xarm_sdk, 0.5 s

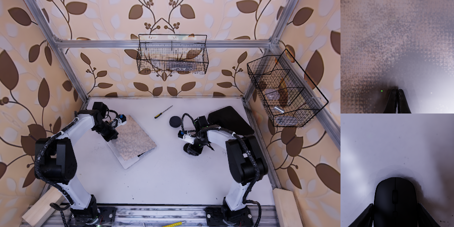R 329 -160 27, 16 33 -93, 91 -40 1, 57. L 362 258 94, 18 -21 -96, -74 -67 1, 0. Camera -127 -54 893, 63 1 -77, 0 -100 -1
right.set_servo_cartesian([329.5, -160.2, 26.6, 179.2, -21.3, 66.5])
right.set_gripper_position(521)
left.set_servo_cartesian([362.4, 257.9, 94.1, 179.2, -16.0, -47.4])
left.set_gripper_position(0)

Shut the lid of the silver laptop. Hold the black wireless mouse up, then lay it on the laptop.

right.set_servo_cartesian([324.6, -158.9, 21.8, 180.7, -21.3, 69.8])
right.set_gripper_position(505)
left.set_servo_cartesian([344.7, 277.1, 52.4, 179.7, -16.5, -47.3])
